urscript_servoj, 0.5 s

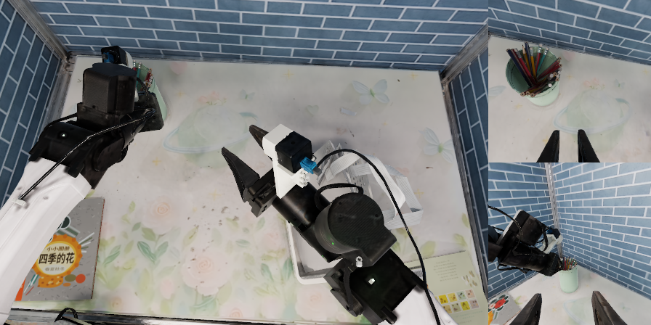R joints 44 76 61 15 -3 4, 326 7 383, 70 71 1, 71 -70 -7, 49. L joints -15 98 87 -34 -12 -22, 468 214 242, 73 2 -68, 15 -98 13, 18. Camera 147 -1 796, 34 1 -94, 6 -100 1
servoj([0.7680, 1.3289, 1.0697, 0.2602, -0.0477, 0.0626]) # right
rq_move(120) # right
servoj([-0.2545, 1.7033, 1.5261, -0.5972, -0.2100, -0.3828]) # left
rq_move(206) # left

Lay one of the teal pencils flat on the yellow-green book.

servoj([0.8323, 1.3846, 1.0482, 0.3313, 0.0405, 0.0082]) # right
servoj([-0.2188, 1.7722, 1.5822, -0.6586, -0.2453, -0.3011]) # left
rq_move(207) # left
